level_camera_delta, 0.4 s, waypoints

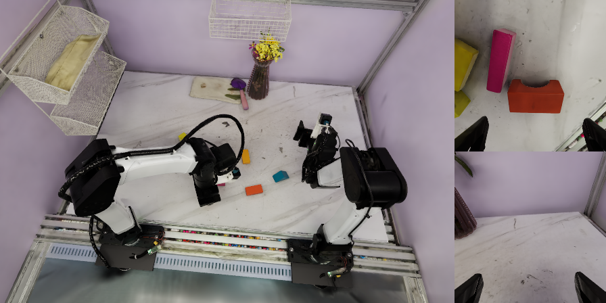R 333 723 529, 17 18 97, 98 1 -18, 91. L -58 771 291, 0 100 0, 29 0 -96, 86. Camera 832, 1 87 50, 100 -2 0

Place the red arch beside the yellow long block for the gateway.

R500500500 L499540499500500500499
